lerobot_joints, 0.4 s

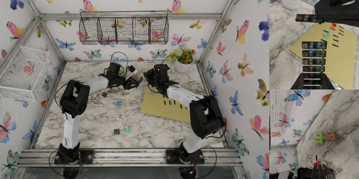R joints 23 96 62 5 -4 69, 450 -105 186, 78 40 -48, -26 -49 -83, 1. L joints -26 125 88 -5 47 15, 427 -39 116, 13 -87 -47, -92 -29 27, 31. Camera -142 -29 878, 57 0 -82, 0 -100 0
{"right_j1.pos": 22.9, "right_j2.pos": 96.4, "right_j3.pos": 62.5, "right_j4.pos": 4.9, "right_j5.pos": -3.7, "right_j6.pos": 68.6, "right_grip.pos": 1, "left_j1.pos": -25.9, "left_j2.pos": 125.1, "left_j3.pos": 87.6, "left_j4.pos": -5.1, "left_j5.pos": 47.0, "left_j6.pos": 14.7, "left_grip.pos": 33}

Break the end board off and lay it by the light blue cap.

{"right_j1.pos": 14.9, "right_j2.pos": 98.5, "right_j3.pos": 54.0, "right_j4.pos": 8.7, "right_j5.pos": -5.4, "right_j6.pos": 77.8, "right_grip.pos": 0, "left_j1.pos": -25.9, "left_j2.pos": 124.9, "left_j3.pos": 87.5, "left_j4.pos": -4.6, "left_j5.pos": 46.8, "left_j6.pos": 14.9, "left_grip.pos": 22}
